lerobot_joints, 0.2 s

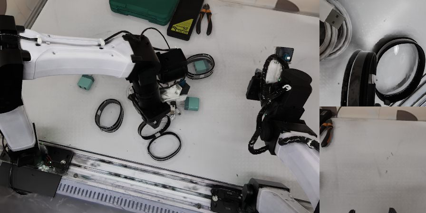R joints 3 65 20 19 0 -1, 340 -280 126, 91 6 -42, 7 -100 0, 28. L joints -56 108 78 -61 16 -11, 155 -8 68, -22 -16 -96, -67 -69 27, 16. Camera -85 -81 698, 42 10 -90, 22 -98 0
{"right_j1.pos": 2.9, "right_j2.pos": 65.0, "right_j3.pos": 20.4, "right_j4.pos": 18.9, "right_j5.pos": -0.2, "right_j6.pos": -1.0, "right_grip.pos": 30, "left_j1.pos": -56.3, "left_j2.pos": 107.9, "left_j3.pos": 78.5, "left_j4.pos": -61.1, "left_j5.pos": 16.4, "left_j6.pos": -11.1, "left_grip.pos": 17}

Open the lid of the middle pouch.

{"right_j1.pos": 2.9, "right_j2.pos": 65.0, "right_j3.pos": 20.4, "right_j4.pos": 18.9, "right_j5.pos": -0.2, "right_j6.pos": -1.0, "right_grip.pos": 30, "left_j1.pos": -56.4, "left_j2.pos": 107.1, "left_j3.pos": 77.2, "left_j4.pos": -59.2, "left_j5.pos": 18.2, "left_j6.pos": -9.7, "left_grip.pos": 0}
